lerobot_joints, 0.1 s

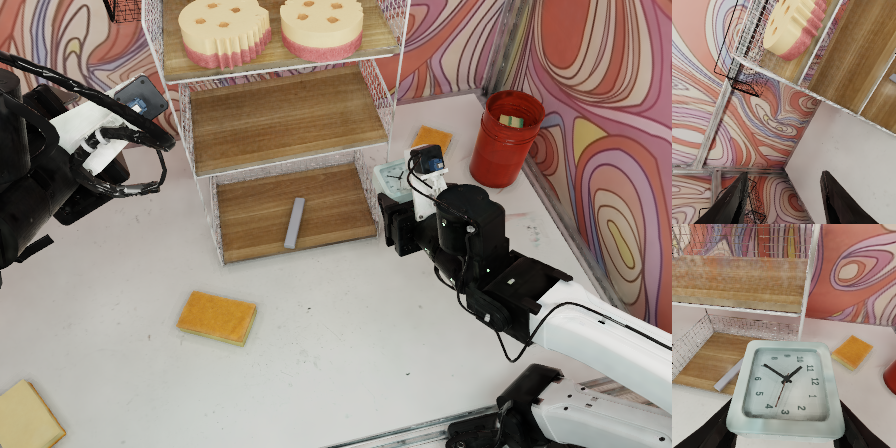R joints 27 51 28 4 18 5, 312 -203 224, 94 14 -30, 15 -99 0, 61. L joints -45 69 97 -52 -31 48, 284 147 455, 91 -19 -36, -41 -43 -81, 53. Camera -123 -9 789, 58 -12 -81, -22 -98 -1
{"right_j1.pos": 27.3, "right_j2.pos": 50.8, "right_j3.pos": 28.5, "right_j4.pos": 4.2, "right_j5.pos": 17.5, "right_j6.pos": 5.3, "right_grip.pos": 64, "left_j1.pos": -44.7, "left_j2.pos": 68.7, "left_j3.pos": 97.1, "left_j4.pos": -52.3, "left_j5.pos": -30.7, "left_j6.pos": 47.7, "left_grip.pos": 56}

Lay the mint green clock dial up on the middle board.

{"right_j1.pos": 36.0, "right_j2.pos": 55.4, "right_j3.pos": 35.2, "right_j4.pos": 1.2, "right_j5.pos": 28.1, "right_j6.pos": 8.8, "right_grip.pos": 22, "left_j1.pos": -44.6, "left_j2.pos": 68.7, "left_j3.pos": 97.1, "left_j4.pos": -52.3, "left_j5.pos": -30.7, "left_j6.pos": 47.7, "left_grip.pos": 56}
